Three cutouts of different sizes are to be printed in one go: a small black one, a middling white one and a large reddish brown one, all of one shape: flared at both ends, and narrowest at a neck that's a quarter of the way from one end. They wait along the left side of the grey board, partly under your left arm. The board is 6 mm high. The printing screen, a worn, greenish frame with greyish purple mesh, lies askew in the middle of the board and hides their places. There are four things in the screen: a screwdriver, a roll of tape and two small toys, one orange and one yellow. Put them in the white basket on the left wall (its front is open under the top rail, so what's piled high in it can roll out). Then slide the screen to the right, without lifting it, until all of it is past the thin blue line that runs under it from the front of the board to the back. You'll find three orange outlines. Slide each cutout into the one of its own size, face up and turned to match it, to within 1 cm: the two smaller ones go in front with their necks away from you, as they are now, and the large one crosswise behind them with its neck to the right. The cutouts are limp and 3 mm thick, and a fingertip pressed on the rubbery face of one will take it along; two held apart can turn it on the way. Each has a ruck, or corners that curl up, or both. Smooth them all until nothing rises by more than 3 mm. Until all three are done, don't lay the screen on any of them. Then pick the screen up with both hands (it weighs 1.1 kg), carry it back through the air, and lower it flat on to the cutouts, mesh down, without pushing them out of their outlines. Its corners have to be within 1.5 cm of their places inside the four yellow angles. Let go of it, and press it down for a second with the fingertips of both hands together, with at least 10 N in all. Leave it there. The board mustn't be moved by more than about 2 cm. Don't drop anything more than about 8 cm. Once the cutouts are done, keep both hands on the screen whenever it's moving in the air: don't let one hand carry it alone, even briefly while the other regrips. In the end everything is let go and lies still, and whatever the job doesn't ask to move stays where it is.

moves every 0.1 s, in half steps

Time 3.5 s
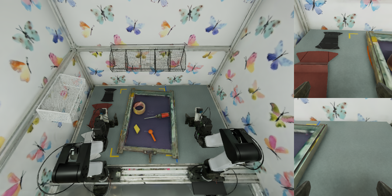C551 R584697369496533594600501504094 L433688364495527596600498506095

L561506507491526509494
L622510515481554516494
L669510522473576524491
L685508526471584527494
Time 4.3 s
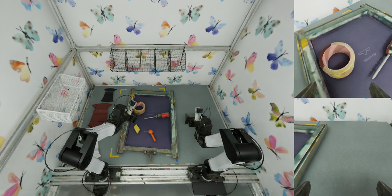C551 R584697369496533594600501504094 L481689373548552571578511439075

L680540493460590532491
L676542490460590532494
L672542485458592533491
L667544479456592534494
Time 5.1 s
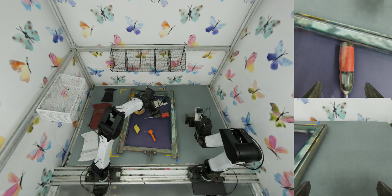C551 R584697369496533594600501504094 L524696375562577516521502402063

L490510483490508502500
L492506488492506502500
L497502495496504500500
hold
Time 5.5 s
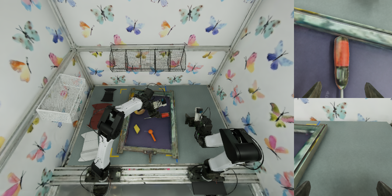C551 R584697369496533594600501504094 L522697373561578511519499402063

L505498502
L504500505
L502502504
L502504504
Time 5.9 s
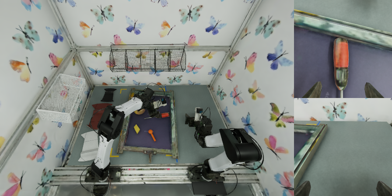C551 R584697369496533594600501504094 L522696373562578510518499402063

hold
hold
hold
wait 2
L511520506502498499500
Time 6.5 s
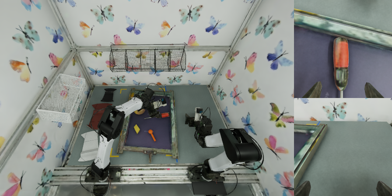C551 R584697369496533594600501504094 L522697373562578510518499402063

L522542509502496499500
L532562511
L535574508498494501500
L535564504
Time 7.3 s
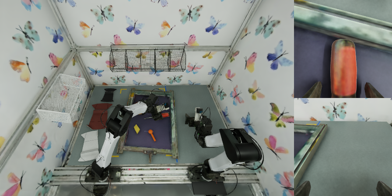C551 R584697369496533594600501504094 L529712376562578511520498402063

L519520507
L515512504
L512506501
L509502500
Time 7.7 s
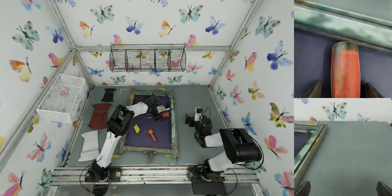C551 R584697369496533594600501504094 L531714376562577511520498402063

L506502499
L506502499
L506502499
L504502500
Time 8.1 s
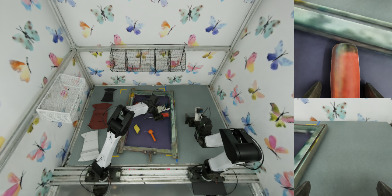C551 R584697369496533594600501504094 L531714376562578512520499402063

hold
hold
hold
hold
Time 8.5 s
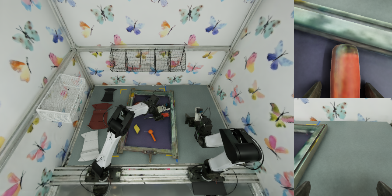C551 R584697369496533594600501504094 L531714376562578513521499402063

hold
L499500498500500500460
L499500498500500500460
L499500498500500500460
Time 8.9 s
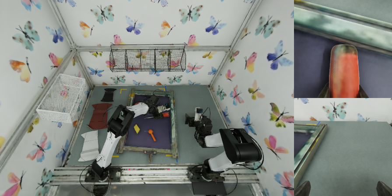C551 R584697369496533594600501504094 L531714376562578513521499402034

L499500498500500500467
L499500498500500500467
L499500498500500500467
L492464493
L487426486
L479390479
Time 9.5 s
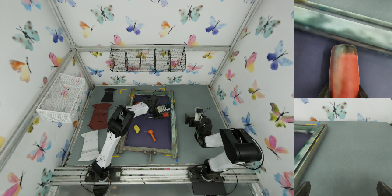C551 R584697369496533594600501504094 L531714375560579512521498402034

L476356473
L465330481506494495490
L449324486508486494490
L409336494510470498490
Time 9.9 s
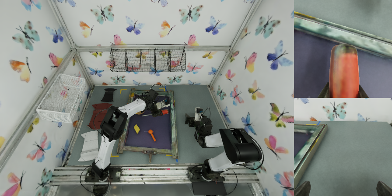C551 R584697369496533594600501504094 L526694372560578515524499403034

L370354497509456500490
L344376496508446503490
L335384498509440505490
L338386499509440505490
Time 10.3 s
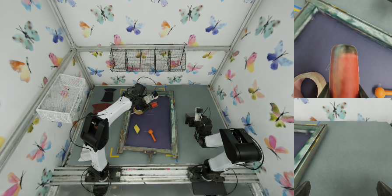C551 R584697369496533594600501504094 L503676373553578533549504413034

L339386496511438504490
L337390493511438504490
L336396489509438505490
L337398486507438506490
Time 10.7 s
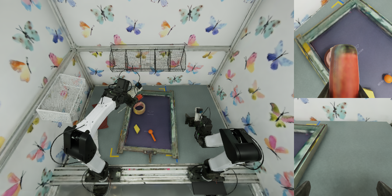C551 R584697369496533594600501504094 L478660375537577552574510433034

L337396486507438506490
L337386488511440506490
L339376487514440507490
L339374483514440507490
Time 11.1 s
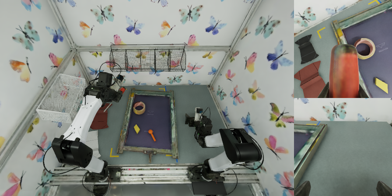C551 R584697369496533594600501504094 L453646376516576563591514460034

L340378480514440507490
L340386476512442507490
L343398477510446506490
L354420480507458510490
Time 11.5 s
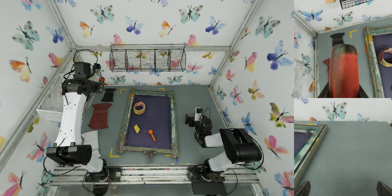C551 R584697369496533594600501504094 L427627375494570571598518491034

L360440484504468514490
L369454484503482516490
L374454486506494522490
L379450486507502525490
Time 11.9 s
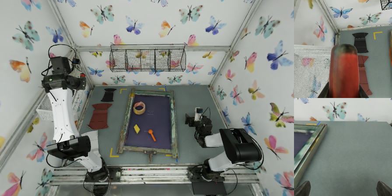C551 R584697369496533594600501504094 L403621374478568570597525507034

L387446489508506527490
L433456494508510521490
L476470496506512513490
L506482495503512507490
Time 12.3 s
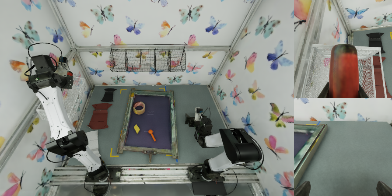C551 R584697369496533594600501504094 L390617374473565571595532508034

L512480497504510505490
L509480496504508505490
L507478497504506505490
L505480497506504504490
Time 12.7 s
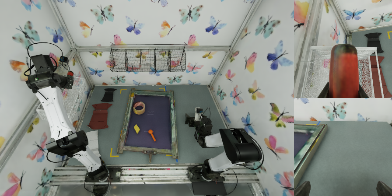C551 R584697369496533594600501504094 L391616374474564572594533505034

L504488498
L502494499
L502494499
L501494497
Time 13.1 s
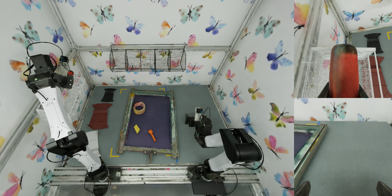C551 R584697369496533594600501504094 L392616374475564572594533504034

L499494498
L501492497
L501488497
L501488497
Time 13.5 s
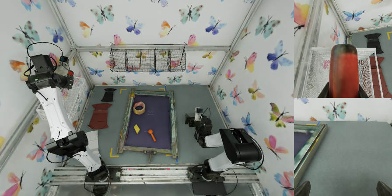C551 R584697369496533594600501504094 L392616374474563573594533504034

L501494497
hold
hold
hold
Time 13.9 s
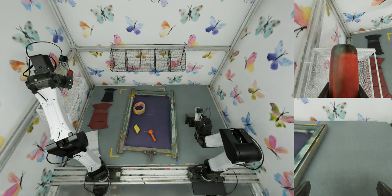C551 R584697369496533594600501504094 L392615373474563574594534505034

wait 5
L492524502496500500490
L485548501491500500490
L478572501488498499490
L472576502489498501490
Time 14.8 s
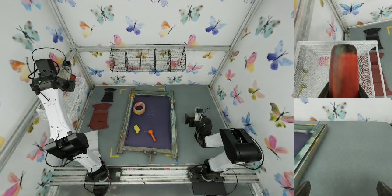C551 R584697369496533594600501504094 L391625373476568569595531502034

L468570502492498502490
L466560503495498503490
L469550504497498504490
L473546504497498504490
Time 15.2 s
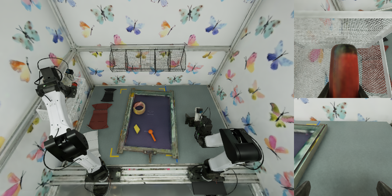C551 R584697369496533594600501504094 L387639374476574564595530501034

L478534501
L480526500500498504490
L484512499
L486504498
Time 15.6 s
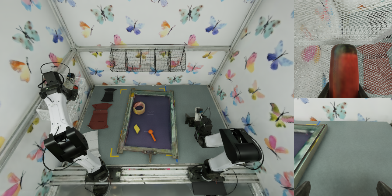C551 R584697369496533594600501504094 L385645374476575562595530500034

L489496496
L491494495
L493492494
L492496493
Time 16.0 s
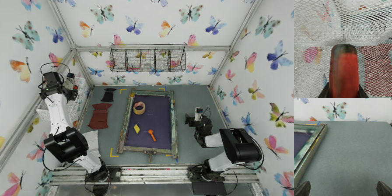C551 R584697369496533594600501504094 L384645375475573563595531501034

L494496492
L494496492
L495496494
L497498495
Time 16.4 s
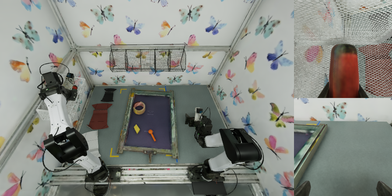C551 R584697369496533594600501504094 L384644374475573563595532501034

hold
hold
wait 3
L500502500497500499514
L500502500497500499513
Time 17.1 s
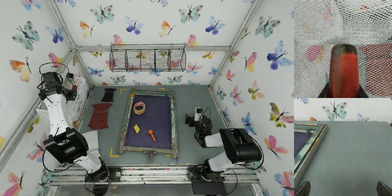C551 R584697369496533594600501504094 L383644374474573563595532502039

L500502500497500499512
hold
hold
hold
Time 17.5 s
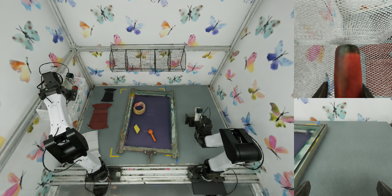C551 R584697369496533594600501504094 L384644374474573563595532502045

L511466499502500499500
L520432500507502501500
L528404502512502501500
L532404503513502499500
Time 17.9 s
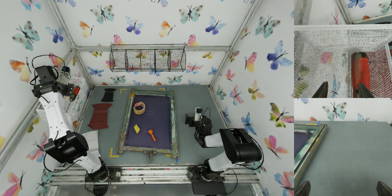C551 R584697369496533594600501504094 L385628373471566569593537504045

L538420502506504495500
L537436503502504490500
L555468505497502484500
L578494505492502479500
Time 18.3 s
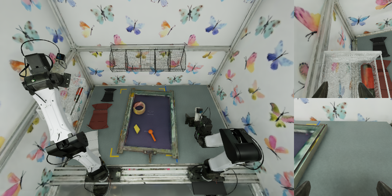C551 R584697369496533594600501504094 L391610373471558576592538506045

L615538505485502472500
L633562506482500471500
L639582503479496470500
L637578495483494473500
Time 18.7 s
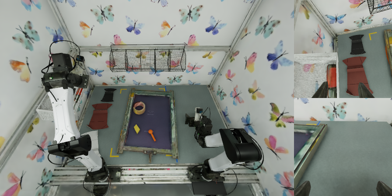C551 R584697369496533594600501504094 L415618374484568572596527496045

L625580499485494478500
L618590506487494482500
L611606521486496484500
L610616528485500487500
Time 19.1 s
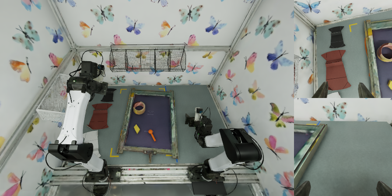C551 R584697369496533594600501504094 L437633373493577564598518489045

L610620532486502489500
L611620534489504490500
L614624535486504489500
L617632538484506490500
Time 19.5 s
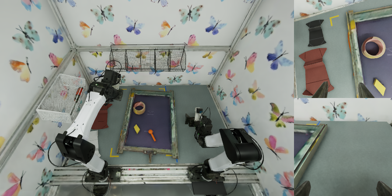C551 R584697369496533594600501504094 L455650376500582557597513481045

L620640539482506491500
L620644534481506491500
L623644531480508490500
L624644528480508490500
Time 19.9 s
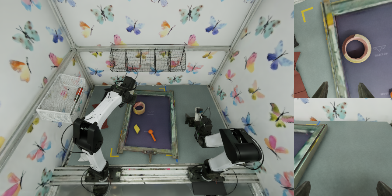C551 R584697369496533594600501504094 L474670381506587549596509473045

L626646523480508490500
L627646520479510488500
L588602514484506490500
L550554512494500492500
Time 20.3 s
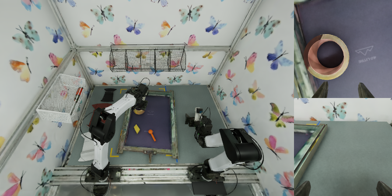C551 R584697369496533594600501504094 L491691382511592538594503466045

L521512508499498494500
L511500508502496495500
L508506503
L506510499
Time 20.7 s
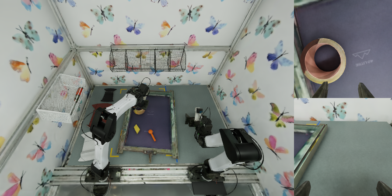C551 R584697369496533594600501504094 L492690384513591540594501467045

L505512496
L503512496
L500512496
L500512496
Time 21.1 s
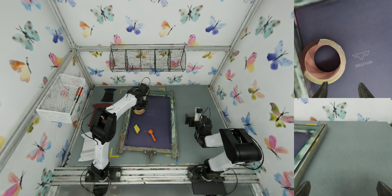C551 R584697369496533594600501504094 L493690384513591540595500468045

L500512496
L498512496
L498512496
L498512496
L498508496
